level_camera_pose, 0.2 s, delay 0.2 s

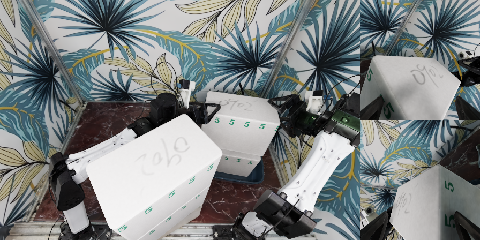R 331 457 416, -42 43 80, 57 81 -14, 94. L 109 473 449, 87 7 49, 42 -63 -66, 94. Camera 877, 1 78 63, 100 -2 0
R583614354458543580557581486094 L527618362587507549542437434094

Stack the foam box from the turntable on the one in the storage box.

R576619352442530576548588502094 L531621355593495537526439425094
